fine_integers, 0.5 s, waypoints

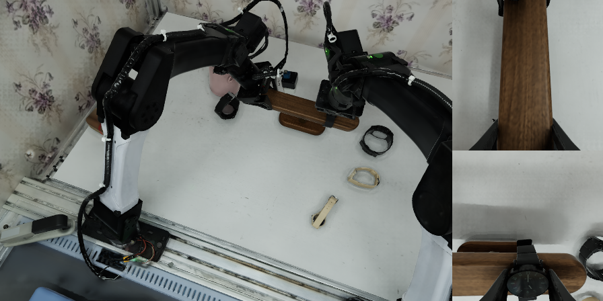R 436 -74 101, 42 0 -91, 3 -100 2, 41. L 429 83 81, 20 -56 -80, -97 1 -24, 49. Camera -100 14 714, 47 17 -87, 33 -94 -1
43610,-7427,10147,30548,531,6777,4059,42899,8285,8066,18744,-20326,8394,4908

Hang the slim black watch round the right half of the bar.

43427,-6239,9855,30322,115,6715,3517,42903,8309,8049,18737,-20337,8393,4407
